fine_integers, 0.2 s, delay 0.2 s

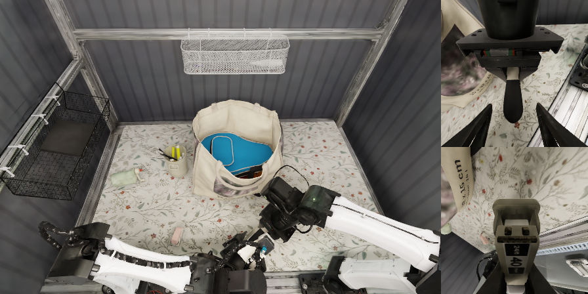R 137 -89 139, 9 35 -93, -70 -64 -31, 23. L 83 -44 160, 70 -52 -50, -70 -63 -32, 67. Camera -137 53 865, 64 -2 -77, -2 -100 0
13678,-8935,13900,-25558,10710,747,2313,8335,-4394,15976,22802,-12775,15013,6688

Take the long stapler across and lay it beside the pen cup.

13676,-8938,13920,-25557,10709,746,0,8615,-4208,15668,22906,-12869,15133,6654
